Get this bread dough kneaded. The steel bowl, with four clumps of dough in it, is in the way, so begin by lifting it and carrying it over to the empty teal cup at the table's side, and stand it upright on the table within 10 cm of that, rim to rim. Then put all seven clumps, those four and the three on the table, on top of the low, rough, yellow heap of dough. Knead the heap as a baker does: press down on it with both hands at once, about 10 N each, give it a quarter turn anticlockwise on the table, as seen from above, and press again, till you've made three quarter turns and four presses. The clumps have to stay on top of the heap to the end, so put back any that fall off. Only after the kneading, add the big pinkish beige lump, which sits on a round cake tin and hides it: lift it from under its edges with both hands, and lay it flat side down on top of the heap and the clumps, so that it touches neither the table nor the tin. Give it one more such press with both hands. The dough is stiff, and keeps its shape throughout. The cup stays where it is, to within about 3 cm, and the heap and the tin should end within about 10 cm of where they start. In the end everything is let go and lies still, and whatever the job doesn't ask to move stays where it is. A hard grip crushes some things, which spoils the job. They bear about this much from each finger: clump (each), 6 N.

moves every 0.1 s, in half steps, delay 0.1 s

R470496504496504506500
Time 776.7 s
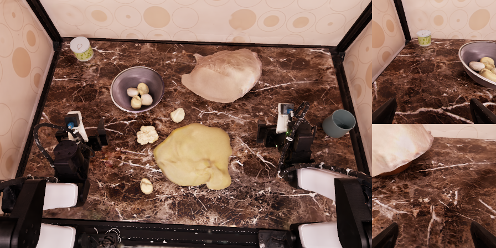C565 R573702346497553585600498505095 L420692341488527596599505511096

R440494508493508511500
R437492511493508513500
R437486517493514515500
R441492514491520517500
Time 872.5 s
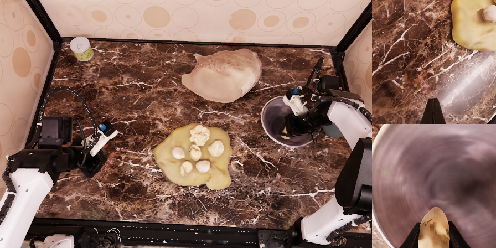C565 R582700336475596513595521522035 L441689313535586536571500430002

R502446472
R501472490
R504478498
R504478502
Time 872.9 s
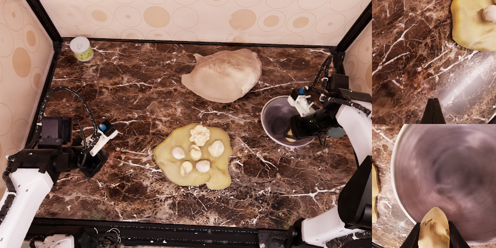C565 R582694331475596511595522522035 L441689313535586536571500430002

R504478504
R504478506506500500500
R502482506
R500486504
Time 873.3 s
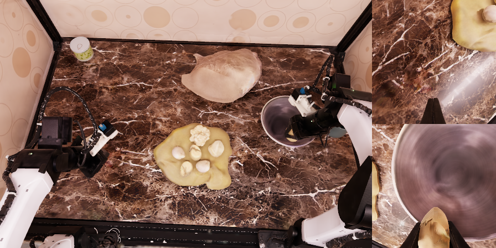C565 R582692331475596512595522522035 L441689313535586536571500430002

R500492502
hold
hold
hold
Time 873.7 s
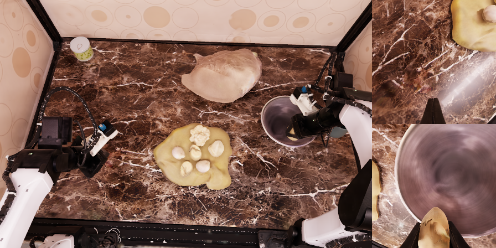C565 R582691331476596513595521522035 L441689313535586536571500430002

hold
R468498502
R438496500
R434496501
R424498497500502498500
R425506493498506498500
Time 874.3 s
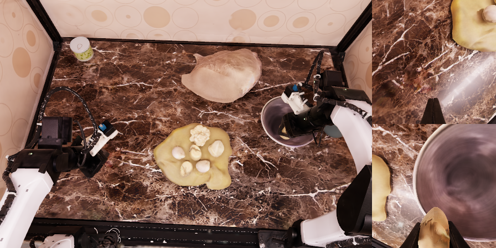C565 R574689332475596513594521525035 L441689313535586536571500430002

R415510492498506496500
R441512494498508496500
R446510498498510496500
R440510500498510494500
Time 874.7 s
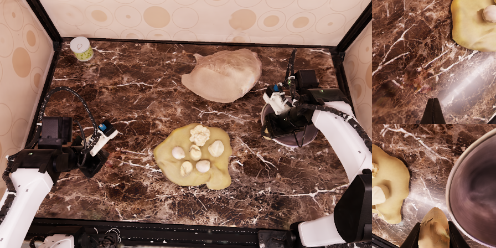C565 R562688331474596513594522526035 L441689313535586536571500430002

R424508499500508494500
R440508502500508496500
R445508512502510496500
R439508518502512496500
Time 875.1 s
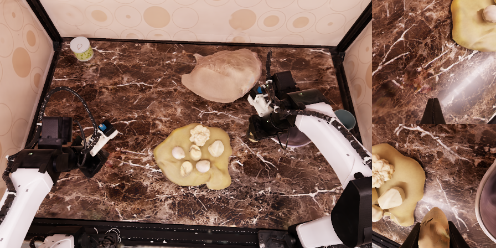C565 R551688329475596511594521526035 L441689313535586536571500430002

R421510520502508496500
R437516517500506496500
R439522516498508496500
R435522519500510494500
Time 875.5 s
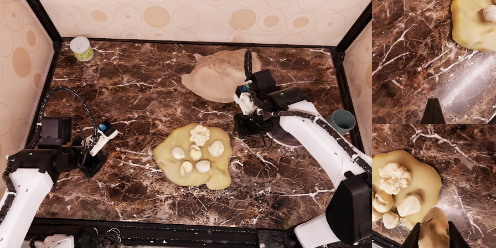C565 R540687330475596512594521526035 L441689313535586536571500430002

R417524520500508496500
R435522517500506496500
R439522516502508496500
R433520517502510494500
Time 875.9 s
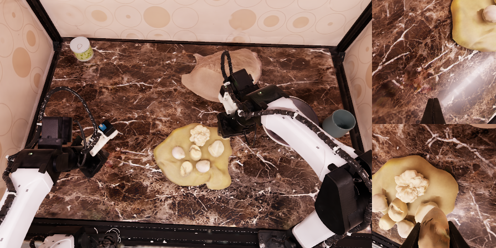C565 R529688331475596511594521525035 L441689313535586536571500430002

R415522516502508494500
R435522513502506496500
R439524510502508494500
R437524511502508494500
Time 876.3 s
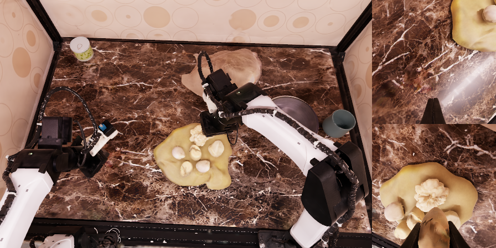C565 R517689331475596511594521525035 L441689313535586536571500430002

R415524514502508494500
R436526507502506494500
R440530504499508492500
R440532506499508490500
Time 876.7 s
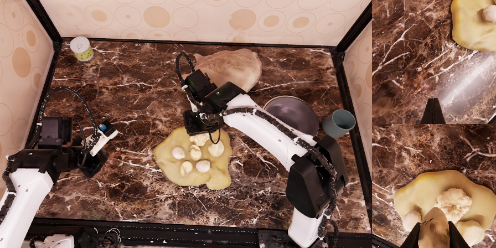C565 R505689332475596512594521525035 L441689313535586536571500430002

R424530509501506492500
R446534504501506492500
R470548498499506490500
R484558501499508490500
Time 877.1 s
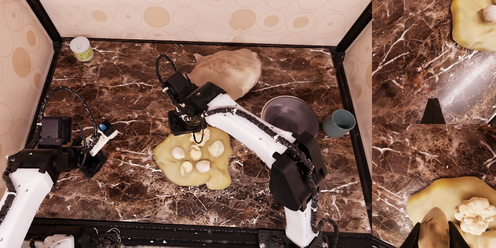C565 R495690333475596513594521525035 L441689313535586536571500430002

R484560505501506490500
R486560505501504492500
R492556505504504494500
R500554504504504494500
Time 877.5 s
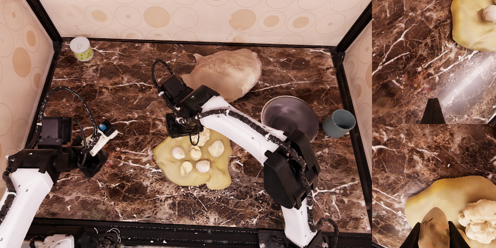C565 R493694333477597512595520523035 L441689313535586536571500430002

R502552502502504494500
R502548502502502494500
R502546506504502494500
R504550504502502494500
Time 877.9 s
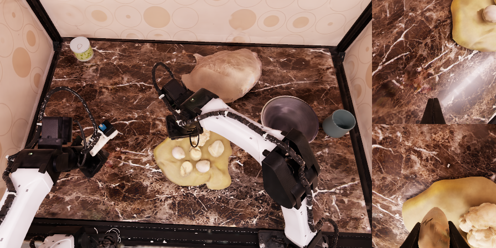C565 R494697332477597512595520523035 L441689313535586536571500430002

R506552502502504494500
R506546504502502494500
R504540504502502494500
R502534506504502494500
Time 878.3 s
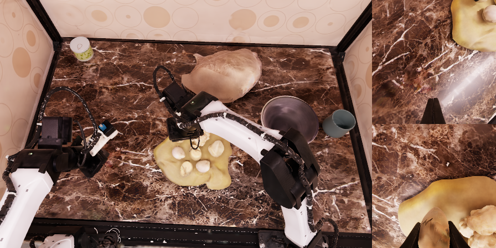C565 R494700332477597512595519523035 L441689313535586536571500430002

R502534506502502494500
R504534504502502494500
R506534504502502494500
R506532502502502494500
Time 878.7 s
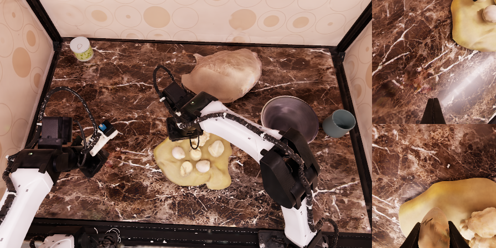C565 R494701333477596513595520523035 L441689313535586536571500430002

R504524502500502494500
R500512502
hold
R496496500
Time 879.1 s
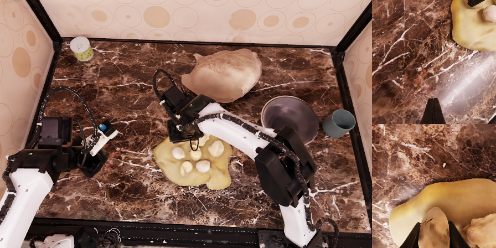C565 R495704333480597513596517523035 L441689313535586536571500430002

R496496500
R498496500
R498496500
R498496500
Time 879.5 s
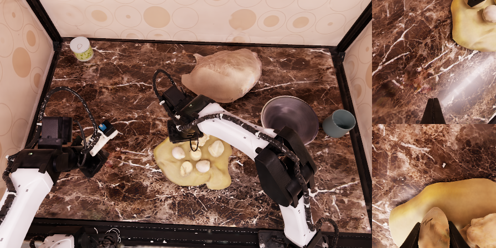C565 R495704333480597513596516522035 L441689313535586536571500430002

R498496500
R498496500
hold
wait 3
R500500498500500500510 L516504501496502498500
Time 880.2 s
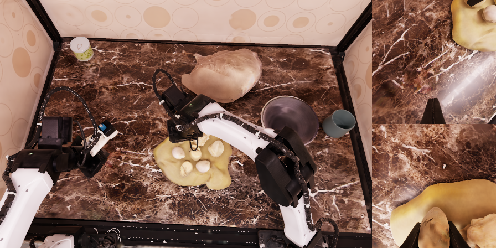C565 R495704333480597513596517522035 L441689313535586536571500430002

R500500498500500500510 L530508500492504495500
R500500498500500500507 L542512501487506491500
L550512502485508489500
R506470496500496504500 L552508502485506487500
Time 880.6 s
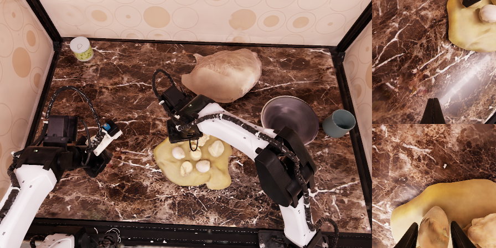C565 R494704333480597513596517523044 L444690312537587531570496428002

R512442493503492510500 L554506502485506485500
R513438491503490510500 L544502501489504487500
R531420486505488516500 L540504501489504487500
R548418476503484518500 L540504499489504487500
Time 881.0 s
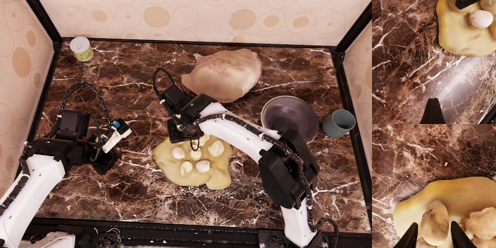C565 R495700332478597514595518525045 L450692313541588525567489427002

R562426469501482516500 L542504499489506487500
R575442479503478520462 L546504499489506487500
R581460482504474522462 L548504499487508487500
R577474488504474522481 L544504499489506487500
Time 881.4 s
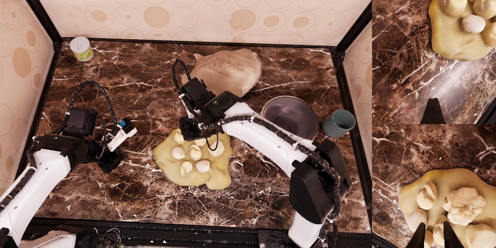C565 R505690329470594513592525531015 L455693313545587520565483426002

R567488509506472526500 L544504499487506487500
R558500522510470527500 L544504497487506487500
R556510526510468527500 L544504497487506487500
R558516524512466531500 L548506495487506487500
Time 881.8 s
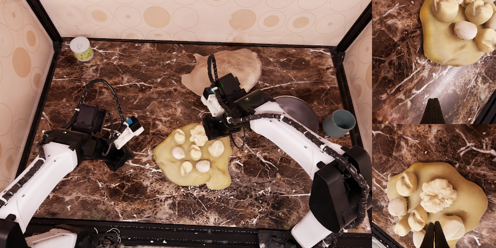C565 R518691331461592510587532538003 L460694313549586514563476426002

R556518520515462535500 L550508494485508487500
R541516511514466531500 L544506495487508487500
R532522496515462535500 L546506497487506487500
R527530482515460537500 L550506494485506485500
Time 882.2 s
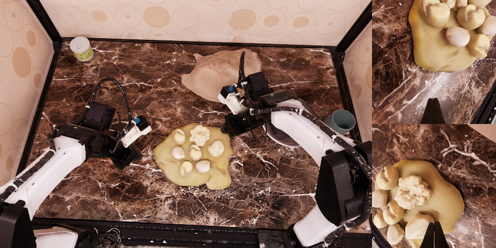C565 R530695335450586508578541547003 L465696314553584508560470426002

R512540473510464533500 L558508494483508485500
R502542476508472527500 L560510494483508485500
R485534483508480522500 L560512494483508485500
R477528486507486516500 L560512494483508485500
